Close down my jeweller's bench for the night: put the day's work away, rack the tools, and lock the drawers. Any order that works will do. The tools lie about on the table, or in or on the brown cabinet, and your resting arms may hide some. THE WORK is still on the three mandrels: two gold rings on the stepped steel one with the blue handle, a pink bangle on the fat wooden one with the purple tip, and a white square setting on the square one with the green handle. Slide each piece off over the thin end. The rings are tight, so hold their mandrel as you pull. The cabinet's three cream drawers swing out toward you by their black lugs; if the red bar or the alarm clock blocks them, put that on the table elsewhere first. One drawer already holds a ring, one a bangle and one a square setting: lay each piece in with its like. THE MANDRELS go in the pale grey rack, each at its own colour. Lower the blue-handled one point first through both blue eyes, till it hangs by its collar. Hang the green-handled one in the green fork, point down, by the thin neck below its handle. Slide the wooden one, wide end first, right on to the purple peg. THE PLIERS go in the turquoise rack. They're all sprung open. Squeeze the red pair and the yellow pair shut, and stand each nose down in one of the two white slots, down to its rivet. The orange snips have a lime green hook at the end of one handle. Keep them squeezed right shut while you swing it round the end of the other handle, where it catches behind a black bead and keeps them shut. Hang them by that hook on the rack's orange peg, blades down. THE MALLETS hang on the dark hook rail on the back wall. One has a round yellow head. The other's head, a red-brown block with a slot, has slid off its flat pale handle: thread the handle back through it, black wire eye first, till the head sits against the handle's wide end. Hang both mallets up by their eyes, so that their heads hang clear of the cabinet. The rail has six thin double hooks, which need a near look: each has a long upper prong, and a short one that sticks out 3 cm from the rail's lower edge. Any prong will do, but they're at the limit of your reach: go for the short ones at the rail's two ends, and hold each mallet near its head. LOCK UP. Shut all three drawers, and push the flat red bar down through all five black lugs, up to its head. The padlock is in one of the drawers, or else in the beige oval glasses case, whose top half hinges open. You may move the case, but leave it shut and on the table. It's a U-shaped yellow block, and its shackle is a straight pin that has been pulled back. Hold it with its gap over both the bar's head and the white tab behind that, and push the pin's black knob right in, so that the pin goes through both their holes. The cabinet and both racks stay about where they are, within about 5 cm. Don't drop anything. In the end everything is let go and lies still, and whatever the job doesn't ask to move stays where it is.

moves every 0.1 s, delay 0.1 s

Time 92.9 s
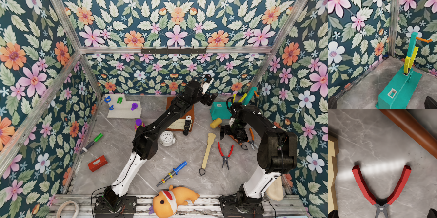C550 R594706358497599490597500478092 L567656412577522560562500421094

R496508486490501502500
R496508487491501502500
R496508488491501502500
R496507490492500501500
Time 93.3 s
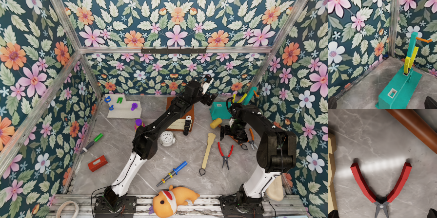C550 R593707357496599486597500477092 L567656412577522560562500421094

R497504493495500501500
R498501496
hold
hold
